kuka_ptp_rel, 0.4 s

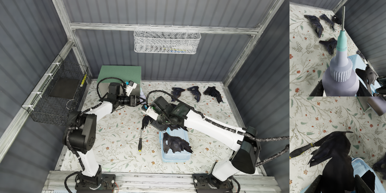R joints 50 93 80 -50 8 -11, 266 -11 187, 39 28 -88, 83 -53 19, 46. L joints -13 104 66 4 58 -18, 409 66 184, 23 -92 -31, -59 -39 71, 43. Camera -114 58 877, 62 -1 -78, -1 -100 1

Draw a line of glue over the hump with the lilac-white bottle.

R: PTP_REL {A1 -9.32, A2 0.18, A3 3.64, A4 -6.24, A5 -13.32, A6 -8.12}
R: GRIP(34.8)
L: PTP_REL {A1 -0.33, A2 4.01, A3 -4.26, A4 13.36, A5 -0.18, A6 10.01}
L: GRIP(37.6)
